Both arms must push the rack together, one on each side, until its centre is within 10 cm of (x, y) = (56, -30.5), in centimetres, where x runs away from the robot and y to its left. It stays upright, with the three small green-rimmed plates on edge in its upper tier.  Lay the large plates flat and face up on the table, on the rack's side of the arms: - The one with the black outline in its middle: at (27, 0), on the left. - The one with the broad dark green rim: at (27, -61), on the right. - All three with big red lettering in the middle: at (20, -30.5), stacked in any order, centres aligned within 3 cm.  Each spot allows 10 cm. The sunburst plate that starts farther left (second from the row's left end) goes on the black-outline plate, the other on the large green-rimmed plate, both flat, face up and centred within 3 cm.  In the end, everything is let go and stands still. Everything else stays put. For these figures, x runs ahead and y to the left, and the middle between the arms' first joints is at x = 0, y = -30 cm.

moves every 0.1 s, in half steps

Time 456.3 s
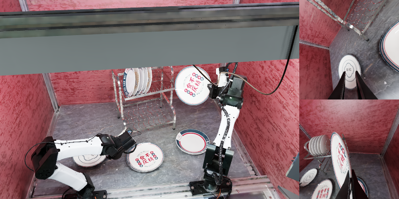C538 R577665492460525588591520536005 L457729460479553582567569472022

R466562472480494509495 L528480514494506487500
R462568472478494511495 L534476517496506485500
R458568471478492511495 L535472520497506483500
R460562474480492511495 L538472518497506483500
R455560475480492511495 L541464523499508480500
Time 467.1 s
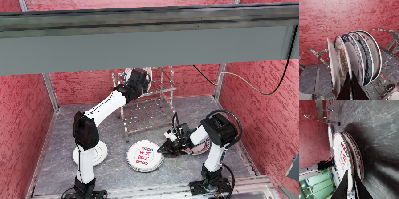C538 R516758466415552505552585510015 L491673519504532595599510493005

R537500481501502494500 L517432497528506512500
R546494479503504494500 L523406495538508516496
R550490477501504494500 L526380486546508517496
R548484475 L526372476547506511496
R536488479 L518388474540504506496
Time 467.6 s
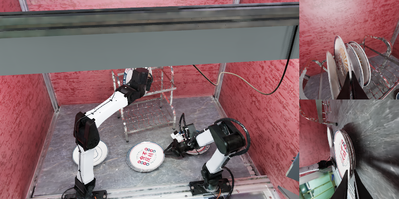C538 R525756463417554509555583506015 L495666518505520598597523491005

R530460486504498499500 L519396456532502501496
R531436493506498501500 L528398438529504498496
R526430500508498501500 L524408435525504498496
R513428518514500500500 L520420420517502493496
R505442523515502496500 L518430410514502490496
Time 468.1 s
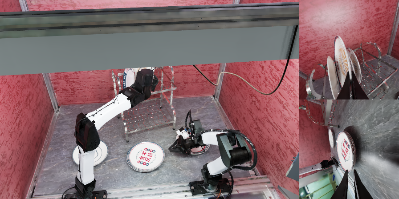C538 R532749462418556511557582504015 L502659510504511599595529492005

R503448533517506493500 L517438401510500487496
R500446542522508491500 L514446399508500487496
R495448548524510491500 L507458402504496488496
R491450545524510491500 L502466405504494488496
R490452541524508491500 L500478405502494490496
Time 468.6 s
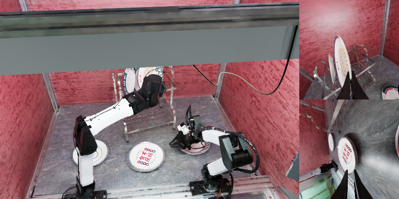C538 R532744467422560518562578505015 L511654492507509599596527491005

R488448541526506492500 L499482405502494490496
R488446541526506492500 L494488408500492490496
R486446538526506492500 L492498410499492492496
R486444538526506490500 L489508411497492493496
R486444538526506492500 L487514415497494493496
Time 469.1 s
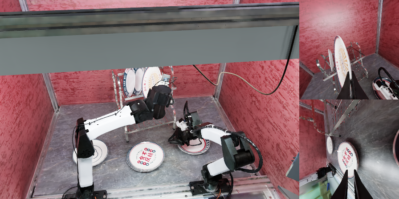C538 R531740471427564524567573509015 L517655474507510599596525491005

R488442541526506492500 L476526421496494497496
R486442540526506490500 L465538426493494503496
R486446536524504491500 L460534443495492503496
R486446536524504491500 L450544456493492507496
R488450537524506491500 L441558465492492511496
